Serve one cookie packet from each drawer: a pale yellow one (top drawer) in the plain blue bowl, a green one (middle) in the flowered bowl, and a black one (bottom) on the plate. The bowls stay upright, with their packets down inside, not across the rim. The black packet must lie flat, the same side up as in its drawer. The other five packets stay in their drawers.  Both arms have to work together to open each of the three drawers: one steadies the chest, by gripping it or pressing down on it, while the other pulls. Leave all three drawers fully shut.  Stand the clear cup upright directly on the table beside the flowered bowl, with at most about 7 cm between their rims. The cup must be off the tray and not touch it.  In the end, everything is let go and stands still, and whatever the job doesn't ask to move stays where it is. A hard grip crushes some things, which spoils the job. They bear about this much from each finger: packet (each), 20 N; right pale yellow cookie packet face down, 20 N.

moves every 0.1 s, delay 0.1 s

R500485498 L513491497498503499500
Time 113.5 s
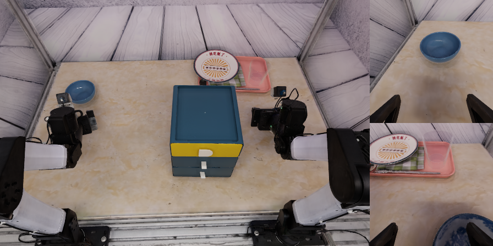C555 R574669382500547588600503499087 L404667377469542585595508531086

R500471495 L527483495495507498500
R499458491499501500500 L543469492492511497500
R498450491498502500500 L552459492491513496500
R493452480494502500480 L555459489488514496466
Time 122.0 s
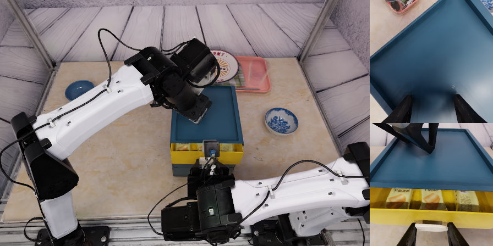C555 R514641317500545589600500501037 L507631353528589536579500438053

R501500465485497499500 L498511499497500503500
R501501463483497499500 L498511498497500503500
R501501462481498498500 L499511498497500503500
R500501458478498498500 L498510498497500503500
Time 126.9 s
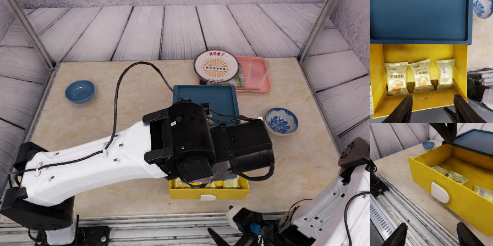C555 R519639282440537571576500565062 L515622307522590539597477499053

L502504500
L502504500
L502503500
L501502500
hold
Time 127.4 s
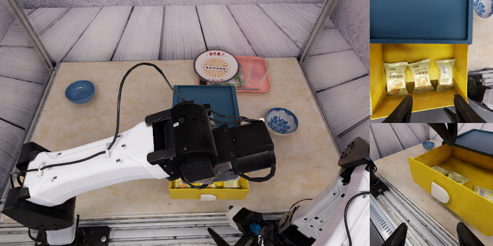C555 R519639282440537571576500565062 L515622307521590539597478499053

hold
hold
L498514505498495503500
L495528511496490507500
L495529510496490507500
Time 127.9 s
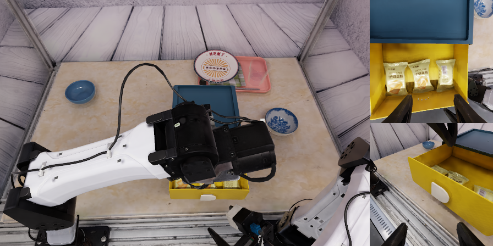C555 R519639282440537571576500565062 L515623307520590539598478500053

L495538510495490511500
L495541508494492512500
L495538505494493512500
L493538503494495512500
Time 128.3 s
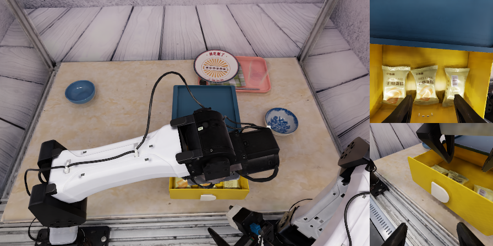C555 R519639282440538571576499565062 L515633310508593537599488509053

L493535501494496512500
L493531500495497509500
L494529500496498506500
L494520500497498504495
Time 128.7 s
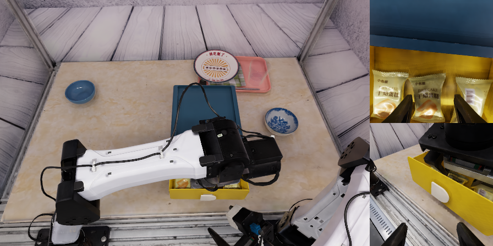C555 R519639282440538571576499565062 L514643310498594534599498511053

L496511500498498501495
L498503500498498499495
L497503500498498500495
L496502500498498500495
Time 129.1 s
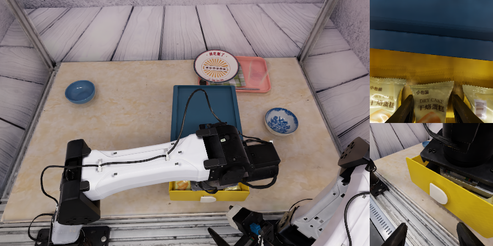C555 R519639282440538571576499565062 L514646310496594533599500512047

L495502500498498501495
L495502500498499501495
L496500500499499500495
L497500500
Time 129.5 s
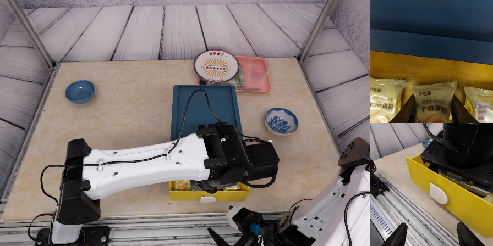C555 R519639282440538571576499565062 L514647310496595532599500513040

L498499500
L498500500
L498499500
L498499500500500501495
L498498500500500501495
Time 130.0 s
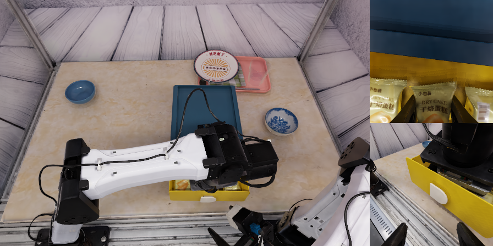C555 R519639282440538571576499565062 L514647310496595532599500513039

L498484500501500497495
L499470500502500494508
L500452500504500488500
L502436501506500482500
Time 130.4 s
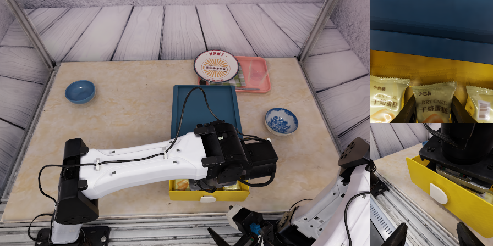C555 R519639282440538571576499565062 L513645310497595532599499514039

L500434501507501480500
L500439501508501481500
L500461501507501488500
L503479502506500494500
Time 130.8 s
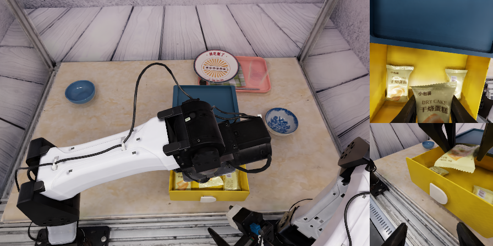C555 R519639282440538571576499565062 L513627310514593535597480514039

L504491503505500497500
L505492503505500498500
L505493503505500498500
L505493503505501498500
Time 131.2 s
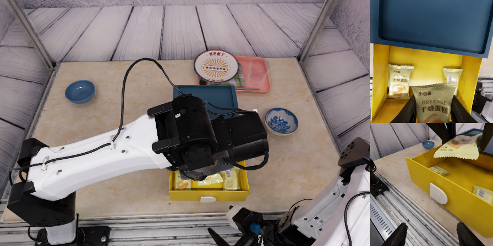C555 R519639282440538571576499565062 L512625311516592536596477514039

L505494502504501498500
L505496500502501498500
L505497500
L504499500
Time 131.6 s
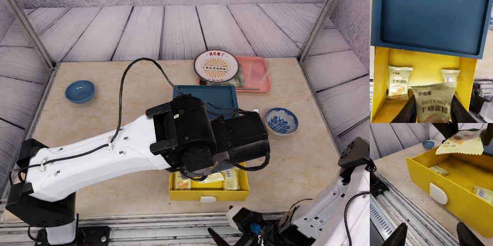C555 R519639282440538571576499565062 L513624311517590539596476513039

L503501500
L502502500
L501502500
L501502500
L501502500
L501502500
L501502500
hold
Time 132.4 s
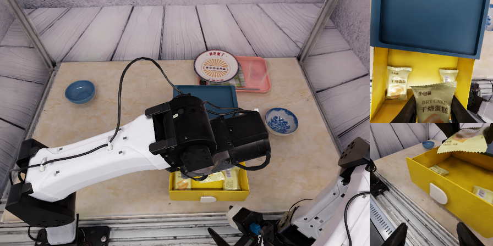C555 R519639282440538571576499565062 L513623311518590539596475513039

hold
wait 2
L489498510
L478496520499500501500
L477496519
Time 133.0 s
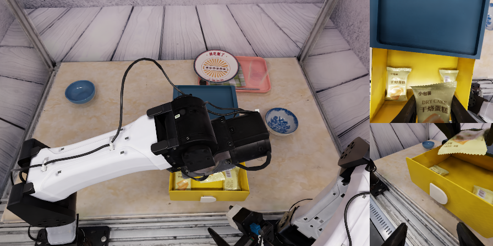C555 R519639282440538571576499565062 L513624312517590539596476512039

L471490523498499500500
L469488522
L464489525497501500500
L471492518
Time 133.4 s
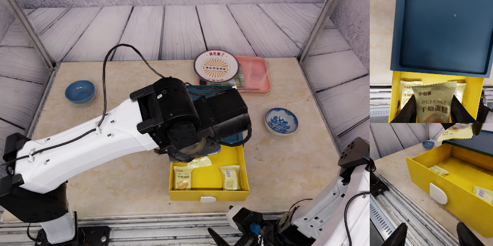C555 R519639282440538571576499565062 L505623321514591539597478515039

R499500503497503499500 L473492517498502500500
R498500505493506497500 L472494518497503501500
R497500507489509497500 L467495524497502501500
R496498503489507498500 L472495519
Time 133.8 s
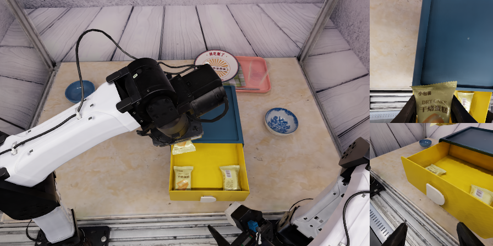C555 R520640284444540573579498561062 L497621329513592538597480516039

R495498501488507499500 L472495516498503500500
R495498502487507498500 L472495517498503499500
R495497503485509498500 L467496523497503499500
R495497501488507499500 L473496518
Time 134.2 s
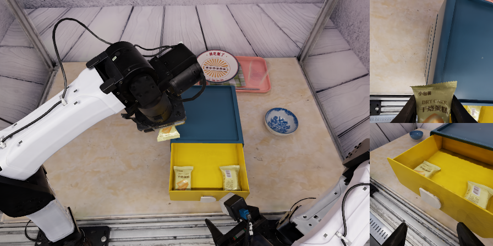C555 R519640286454549574585500553062 L487621337511593536597482517039

R495498500488506499500 L476497517498503499500
R495499501487507498500 L476498517498504499500
R494498503486509498500 L471499522498503499500
R493498500488506499500 L475499517
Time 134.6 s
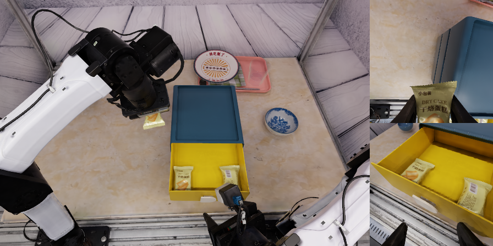C555 R518640288463558572590503544062 L478621346509593534597484518039

R493499500488507498500 L477501516499503499500
R493500501486508498500 L477502518499504499500
R492498502486509498500 L476501519500503499500
R492498503484511497500 L473504523
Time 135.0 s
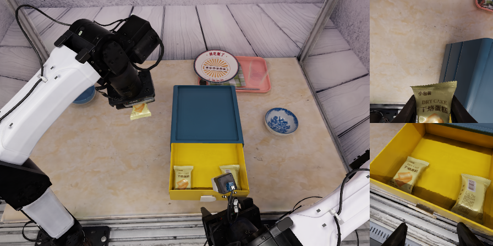C555 R518640290472567569594504534062 L469622353508594533597486518039

R491498504482512496500 L474507523500503499500
R492499505482512496500 L473511526499503499500
R495499504484510496500 L473512528
R496499503485508495500 L474515529499503500500
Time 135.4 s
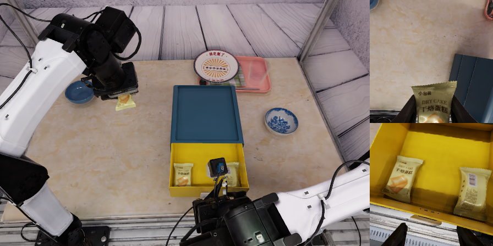C555 R515640293486578560598504518062 L458623361506594533597486519039

R497498500489505497500 L485514520499503500500
R496498501489505497500 L485515521499503500500
R496498502489506497500 L482515522500503499500
R494497504487508497500 L474517528
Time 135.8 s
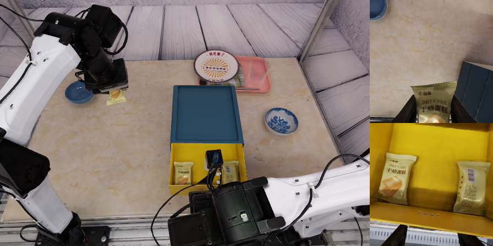C555 R515640295495585552600501509062 L451627369505594533598489519039

R495497502490506498500 L480515522
R496497505499502500500 L483516523500503499500
R497497510507500501500 L483517523500503500500
R497497516513500501500 L478520527
